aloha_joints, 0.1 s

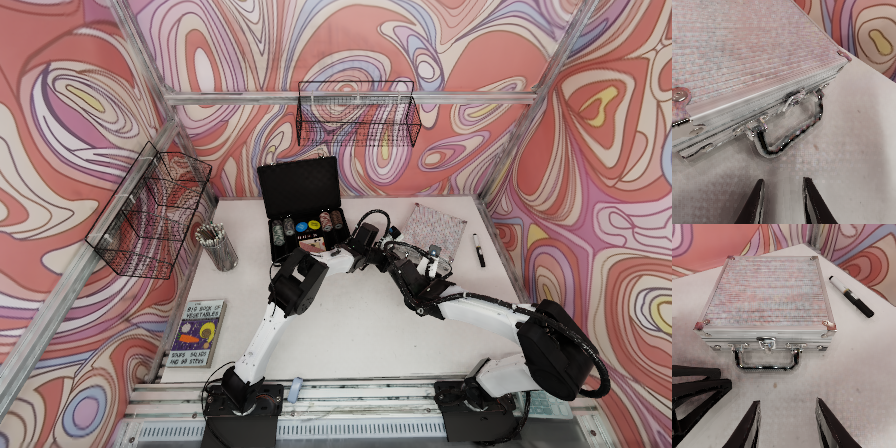R joints 38 83 42 -16 53 51, 322 -219 117, 75 -42 -51, -49 -87 1, 41. L joints -39 141 98 6 36 0, 411 -161 34, 13 -86 -49, -87 -33 36, 28. Camera -125 62 892, 64 -1 -77, -2 -100 0
[-0.680, 2.464, 1.710, 0.105, 0.629, -0.001, 0.29, 0.667, 1.452, 0.727, -0.285, 0.928, 0.887, 0.43]

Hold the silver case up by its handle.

[-0.650, 2.563, 1.897, -0.094, 0.717, -0.022, 0.29, 0.667, 1.452, 0.727, -0.285, 0.928, 0.887, 0.43]
